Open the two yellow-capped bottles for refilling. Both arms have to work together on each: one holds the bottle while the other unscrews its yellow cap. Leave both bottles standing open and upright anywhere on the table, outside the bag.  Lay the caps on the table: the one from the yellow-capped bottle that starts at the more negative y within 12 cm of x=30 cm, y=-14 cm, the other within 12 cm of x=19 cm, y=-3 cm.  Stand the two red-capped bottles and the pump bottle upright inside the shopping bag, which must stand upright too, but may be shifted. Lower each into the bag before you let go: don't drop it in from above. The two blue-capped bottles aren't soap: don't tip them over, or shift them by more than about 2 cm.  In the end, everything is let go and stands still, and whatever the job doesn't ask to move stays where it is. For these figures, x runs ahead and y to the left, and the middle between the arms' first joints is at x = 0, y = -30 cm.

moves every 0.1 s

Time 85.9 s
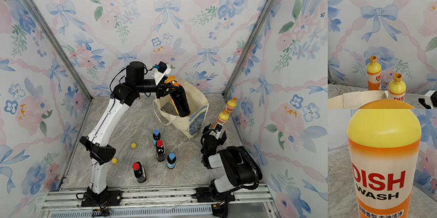C554 R582702361556510582583497444086 L514618369597516519519501402033

L500504503
L500505503
L500505504
L500504503
L500504503
L500504503
L493497507498497498490
L485490511496497496490
L483488514497497495490
L484486512498497495490
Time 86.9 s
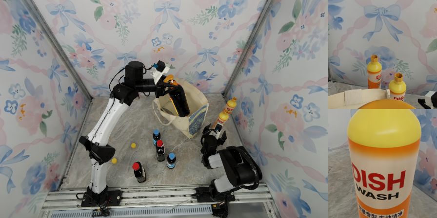C554 R582702361556510582583497444086 L512619371597516520521497402033

L486486512501498495490
L487483510502498495490
L487474504504500493490
L486460498508501491490
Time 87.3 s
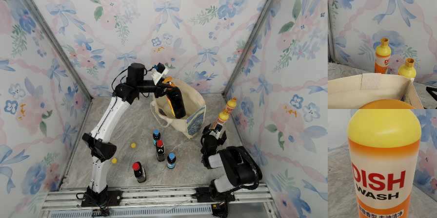C554 R582702361556510582583497444086 L511628377595523523526490404033

L486447493511502489490
L487441489513503488490
L487437485513503487490
L487438483513503487490
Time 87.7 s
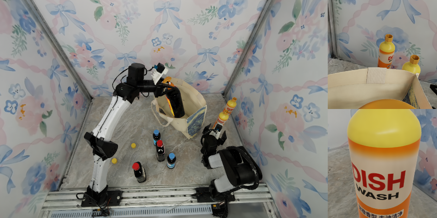C554 R582702361556510582583497444086 L510630380594524524527489404033

L488439482513503487490
L488439482513503487490
L487435481513503487490
L487432480514503487490
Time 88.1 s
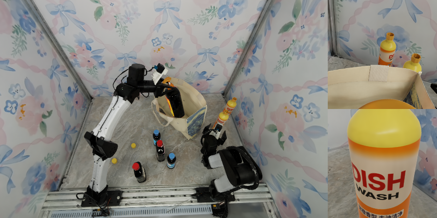C554 R582702361556510582583497444086 L509631381594524524528487405033

L489434479515504488490
L492440479514504489490
L495454482512503491490
L499473490509502494490
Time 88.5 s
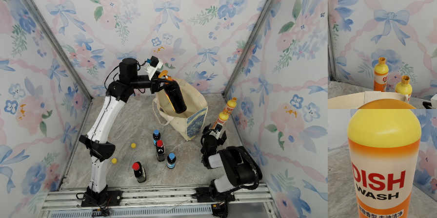C554 R582702361556510582583497444086 L507617375596514523524493403033

L502494501504500498490
L506515514
L508528522496496504490
L508529523496495505490
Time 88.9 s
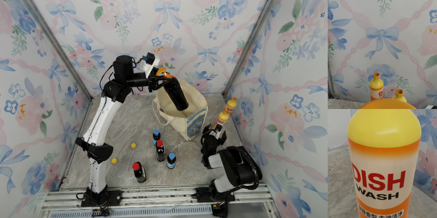C554 R582702361556510582583497444086 L506609371598507520520499402033

L507527522496495504490
L504521517497496504490
L500509507499498502490
L499497497
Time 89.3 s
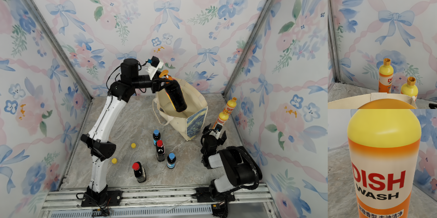C554 R582702361556510582583497444086 L507618378596513524525495403033

L498489492502501499490
L498487491503502498490
L497488492503502498490
L498489493503502498490
L498489492502502498490
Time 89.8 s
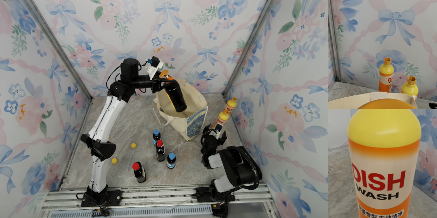C554 R582702361556510582583497444086 L507618378596513524525495403033

L499489492502502498490
L498489493502501498490
L498490494
L497490495
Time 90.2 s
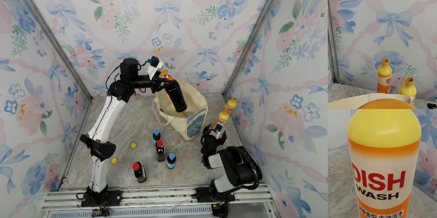C554 R582702361556510582583497444086 L507616377596512524524496403033

L498493497
L500498500
L502503503
L502508506
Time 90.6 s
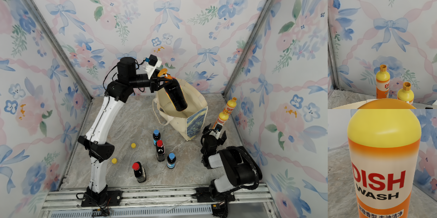C554 R582702361556510582583497444086 L506613375597510523523498403033

L502508507
L502506506
L501501503
L501501503
L500501504
L500501504
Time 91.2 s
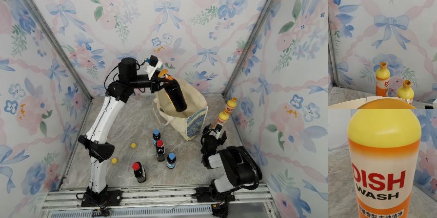C554 R582702361556510582583497444086 L507615375597511523524496403033

L501501503
L501501502
L501501502
L501501502
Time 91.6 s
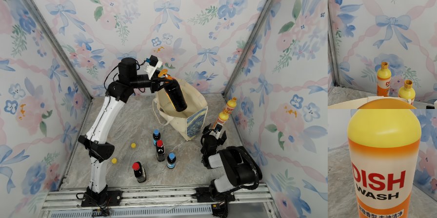C554 R582702361556510582583497444086 L506615376596511524524496403033

hold
L508514504501500502490
L515527507501499504490
L517531508501499504490
L521539508500498506490
L521537506501499507490
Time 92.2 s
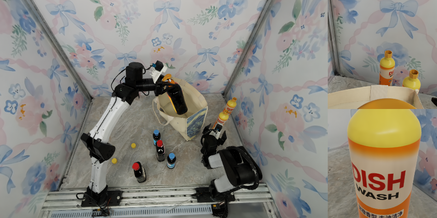C554 R582702361556510582583497444087 L511625379595517525527494404033

L520529505503499505490
L522532506503499506490
L525541509501499507490
L526547511500499508490
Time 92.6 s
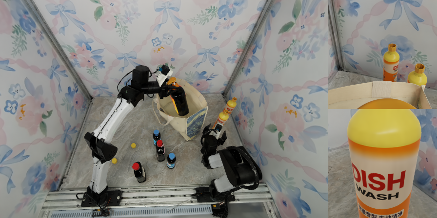C554 R582702361556510582583497444087 L517631379594521527528498404033

L527553512499499509490
L527554511498499509490
L524547508499500508490
L524545505500500508490
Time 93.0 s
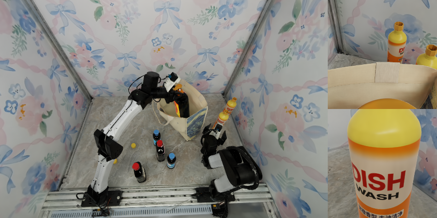C554 R582702361556510582583497444087 L524646383591529528531496405033

L524542502500500507490
L522536500501500506490
L523537499500501506490
L525541499500501506490
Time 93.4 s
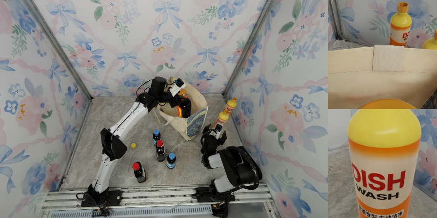C554 R582702361556510582583497444087 L529655384589535529532497405033

L524542500500501506490
L524543499500501506490
L524539497501502506490
L520527496502502504490
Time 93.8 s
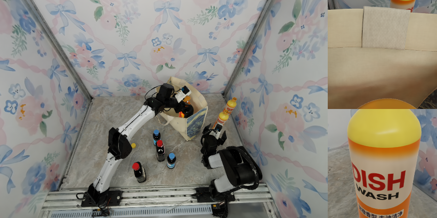C554 R582702361556510582583497444087 L537672384585544528533496406033

L519521496503502502490
L516514496503502501490
L515510496503503500490
L514510497503503500490
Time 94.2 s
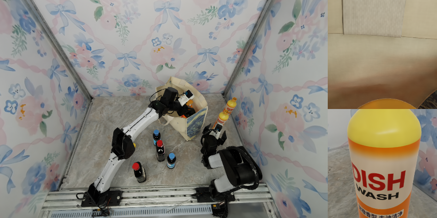C554 R582702361556510582583497444087 L541678383584546528533497406033

L511507497502503500490
L508507497502502500490
L505505496
L504506496502502500490
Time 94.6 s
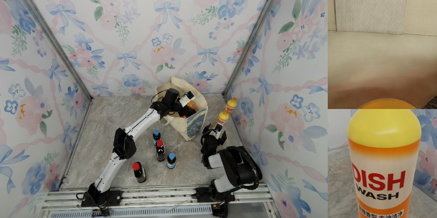C554 R582702361556510582583497444087 L542680384584546529534497406033

L503510496
L502511494499502502490
L501514493499501503490
L501514493498502503490
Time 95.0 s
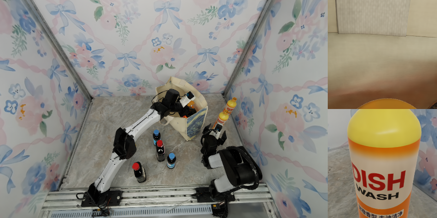C554 R582702361556510582583497444087 L543681385585544530534499406033

L500514493498502503490
L499514492497502504490
L499514492497502504490
L499514492497502504490
L499514492497502504490
L499514492497502504490
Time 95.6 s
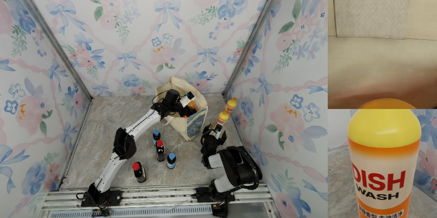C554 R582702361556510582583497444087 L544681385585543530534500406033

L498514492497501504490
L498513493496501504490
L498513494496501504490
L498513495496500504490
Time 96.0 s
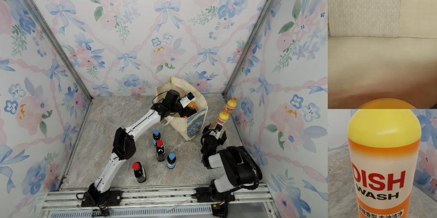C554 R582702361556510582583497444087 L543681384585543530533501406033

L498512495496500504490
L498512496496500504490
L498512496496500504490
L498512496496500503490
L498512496496500503490
L498512496496500503490
L499512497496500503490
L499511497497500503490
L499511498497500503490
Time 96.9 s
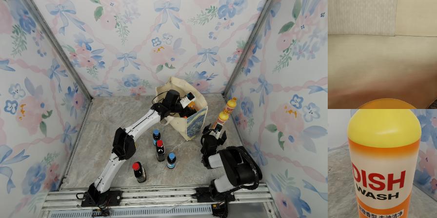C554 R582702361556510582583497444087 L543681383585543530533500406033

L499511498497500503490
L498510499497500502490
L499510499497500502490
L499510499497500502490
L499510499497500502490
L499510499497500502490
L499510499497500502490
L499509499497500502490
L499509500
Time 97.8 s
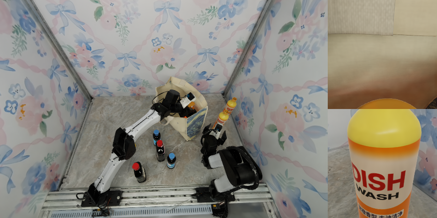C554 R582702361556510582583497444087 L543681383585544529533500405033

L499508500
L499508501
L499508501
L500507502
L500507501
L500507501
L500507502
L500507502
L500507502
L500506501
L500506501
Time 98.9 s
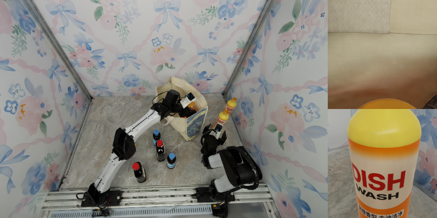C554 R582702361556510582583497444087 L543681382585544529532500405033

R500500500500500500487 L500506501499500501523
R500500500500500500487 L500506501499500501523
R500500500500500500492 L500506501499500500521
L500501504
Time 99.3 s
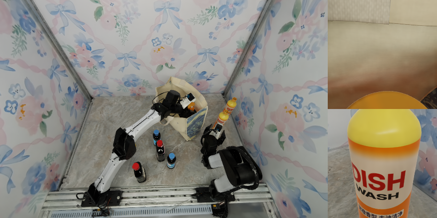C554 R582702361556510582583497444074 L543683382585546527532496405055

L500501504503500500500
L500501504504500500500
R488496492498497501500 L498493503504500500500
R476493483497494502500 L496486502504500500500
R468491477495493503500 L495480501503500500500
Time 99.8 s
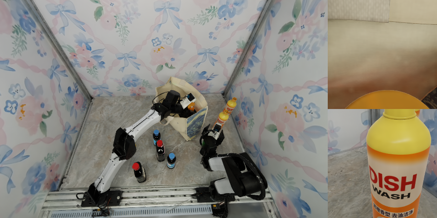C554 R578699359552509585585499448074 L543683382585546527532496405055

R468497473492494503500 L492474499
R471506472487495502500 L490468498
R472511470485495500500 L489462497503499499500
R484514478486498499500 L489462497504499498500
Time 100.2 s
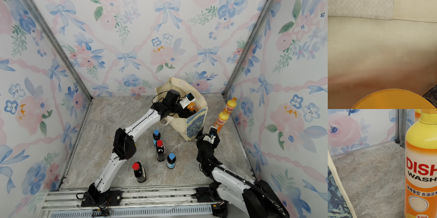C554 R564692350539513591592503460074 L542683381583549526532495406055

R484510479487499498500 L487456496504499498500
R481505478488498498500 L485450494505498497500
R472498474490496500500 L481443493505498497500
R483498479492499500500 L483443493506498496500
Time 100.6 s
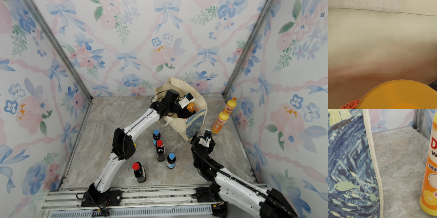C554 R554691344530521593595502469074 L540682380582552525533493406055

R487500478491500498500 L482437493507498495500
R485501476491500497500 L481434494508497494500
R476494472492497499500 L479432494509497494500
R487494479494500499500 L483435495509497493500
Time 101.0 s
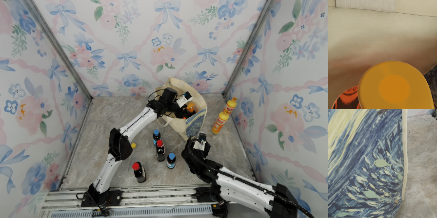C554 R543689337521528594597503477074 L535678379580554526535493407055

R491496478494501498500 L478434494509496493500
R490498476494500496500 L473432492509494493500
R479492472494497497500 L467430492510492493500
R490492480497500497500 L476434493510494492500
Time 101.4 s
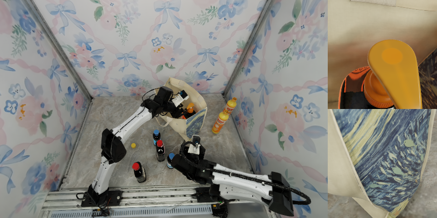C554 R534688329515536592599501484074 L529673375578555528539492408055

R505496489499504497500 L485439497511496492500
R503495487499502497500 L478444500511493492500
R488489482498499497500 L466447498511489494500
R475485477497495498500 L455440496511486494500
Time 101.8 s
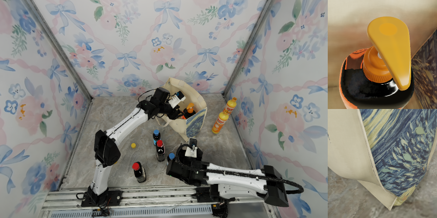C554 R531687325513539591599501485074 L524673373576557530542490410055

R486489483498498497500 L465432501514489492500
R502495490499501496500 L479436505515492491500
R498497488497500495500 L475446504513491492500
R484497482496496496500 L464454501512488493500
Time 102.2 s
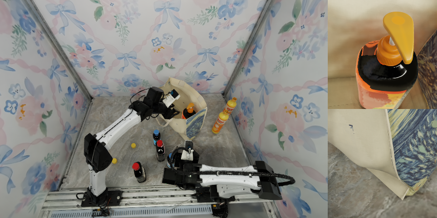C554 R523685319508542591599502490074 L515668370573558536550492414055

R471495477495494496500 L453450499512485494500
R483497483496496496500 L463439503515487491500
R484499483496497495500 L464435504516487491500
R482501482495496495500 L461442502515486492500
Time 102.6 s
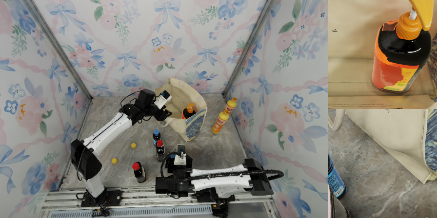C554 R515685314502545589600503496074 L505665368568558543557493418055

R473501477495493495500 L453451500513484493500
R482501484496495495500 L463451502513487493500
R482502484496495494500 L463449502514487493500
R479502483496495494500 L461450501514486493500
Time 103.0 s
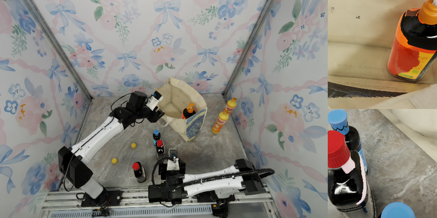C554 R504685306495551586600503504074 L493664366562559552567495426055

R470503477496493493500 L452455498513484494500
R480503483497495493500 L462453501514487494500
R481503484497495493500 L461452500514486494500
R480503483497494493500 L459456499513486495500
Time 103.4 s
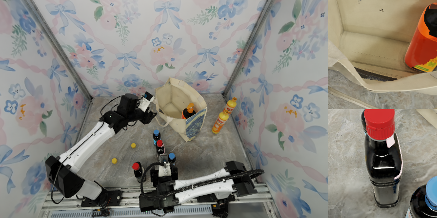C554 R495686299489555583599503511074 L482662364555559559575496434055

R471503479496492493500 L451461496511484496500
R479504484497493493500 L461459498512487496500
R478505485497493493500 L461459497512487496500
R475505484497493493500 L458462496511486496500
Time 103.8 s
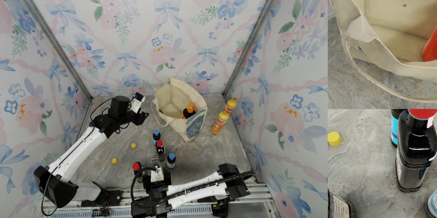C554 R486687293484559579598503517074 L471660362548559565582497442055

R466505479496491493500 L449466494510484497500
R475505484498493493500 L459464496511487497500
R476506486498492492500 L460463495511487497500
R474506486497492492500 L459465494511487497500
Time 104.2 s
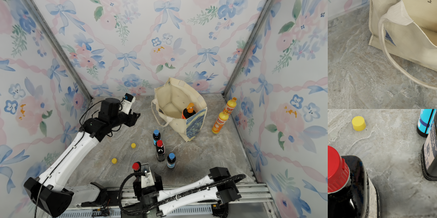C554 R476688287480563575597503524074 L459659360540559570588498452055

R465506483497491493500 L450468492510485498500
R475506487498493493500 L461467494511488498500
R489506493500495493500 L462466493511488498500
R501504498501497493500 L460468493511487498500
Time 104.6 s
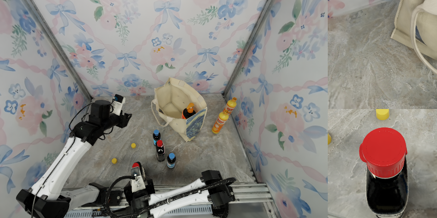C554 R468689283476566571596503529074 L450658358532559574592498461055

R503503500502498494500 L454470492510486499500
R503502501502498494500 L462469493511488499500
R503502501502499494500 L468469493511490499500
R503502501502499495500 L472471494511491499500
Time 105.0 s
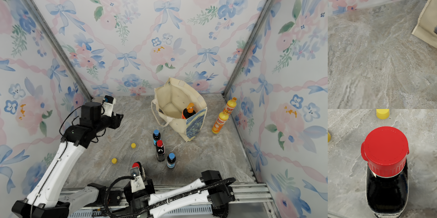C554 R468689283477566571595501531074 L438657356523560577596499472055

R504502501501499496500 L472472494510491499500
R504501501501500497500 L476470494511492500500
R503501501 L480470495511493500500
R502501500 L482470495511494500500
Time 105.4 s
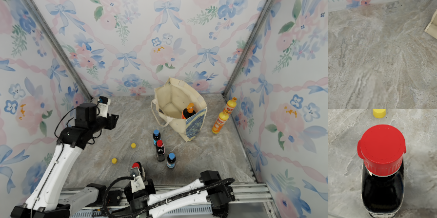C554 R468690283478566572595498531074 L433657355519561577597499478055

L483470496512495500500
L483469496512495500500
L484469496512495500500
L486470496512496500500
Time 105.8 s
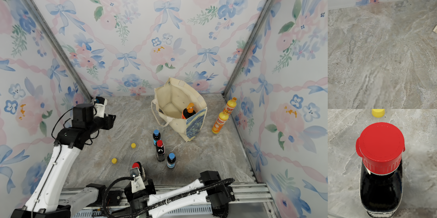C554 R469690283479566572595496531074 L428657354515561578598499482055

L489470496512497500500
L492470496512498500500
L495470497512498500500
L496470497512499500500
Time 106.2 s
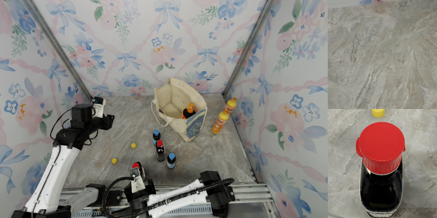C554 R469690283479566572595497531074 L427657354514561578599499484055

L496470498512499500500
L495470498512499500500
L496472499512499500500
L497478501509499500500
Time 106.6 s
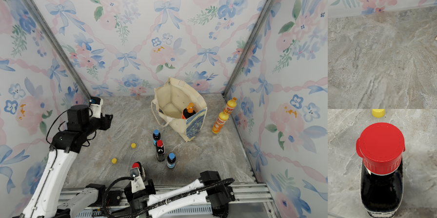C554 R469690283479566572595497531074 L427652352514556582599499484055

L498486503506499501500
L499494504503499501500
L499496503
L500497502
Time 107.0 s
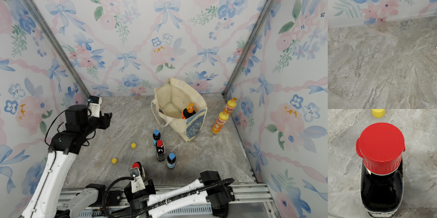C554 R469690283479566572595497531074 L426650353513553584599500485055

hold
hold
hold
hold
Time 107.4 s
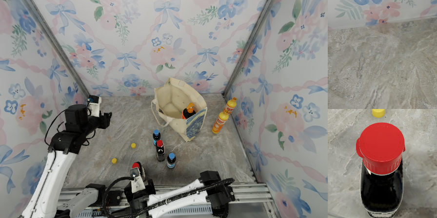C554 R469690283479566572595497531074 L426649353512552584599500485055

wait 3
R496510511
R494518520500499500500
R494522522
R495521524
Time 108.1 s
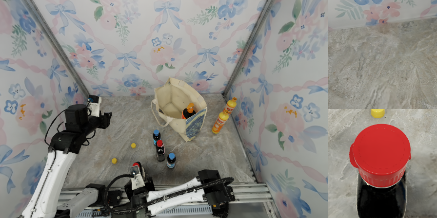C554 R467695287479566572595497530074 L426649353512552584599500485055

R493516519
R493515516
R495514515500497500500
R496512513
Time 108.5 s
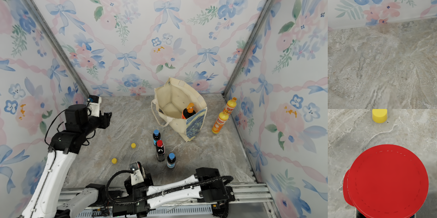C554 R465699292478565573595497531074 L426649353512552584599500485055

R497511511
R497508510
R498508509
R499510509
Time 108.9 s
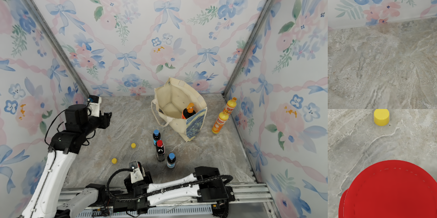C554 R464701294477565573595498532074 L426649353512552584599500485055

R500510509
R501509507
R502508505
R502507503
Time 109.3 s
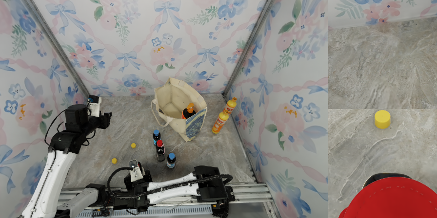C554 R464701295476564573595498532074 L426650353512553584599500485055

R503508503498499498500
R503507502
R501504501
hold
